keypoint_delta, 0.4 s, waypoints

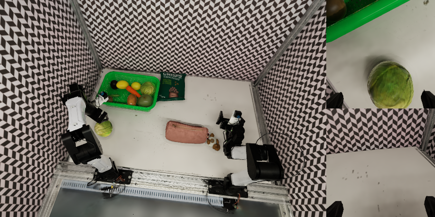R 402 861 471, 19 17 97, 98 2 -19, 93. L -336 840 454, 17 96 23, 82 -1 -57, 93. Camera 978, 2 86 51, 100 -2 0

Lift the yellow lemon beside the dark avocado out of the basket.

R500500500 L571471634422533496484460554
